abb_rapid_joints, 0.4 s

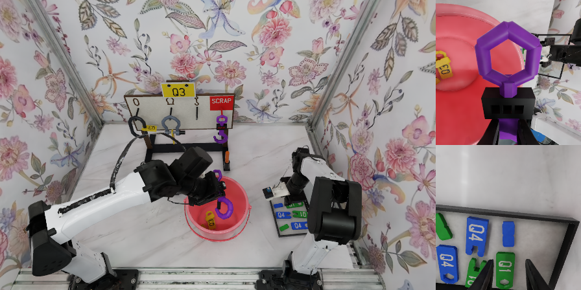R joints -9 99 63 -57 -6 -110, 281 -330 52, -4 12 -99, 98 19 -1, 35. L joints -57 90 86 -47 11 -73, 201 -64 246, 19 -61 -76, 14 -75 64, 20. Camera -130 -55 880, 64 0 -77, 0 -100 1
T_ROB_R: MoveAbsJ [-9.0,99.2,62.9,-56.8,-6.3,-110.3], vmax, fine, tool0;
T_ROB_R: g_MoveTo 35.2;
T_ROB_L: MoveAbsJ [-57.3,90.1,85.7,-46.6,10.6,-72.9], vmax, fine, tool0;
T_ROB_L: g_MoveTo 20.0;

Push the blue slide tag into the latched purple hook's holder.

T_ROB_R: MoveAbsJ [-9.0,99.2,62.6,-56.6,-7.2,-110.2], vmax, fine, tool0;
T_ROB_R: g_MoveTo 35.8;
T_ROB_L: g_MoveTo 0.0;
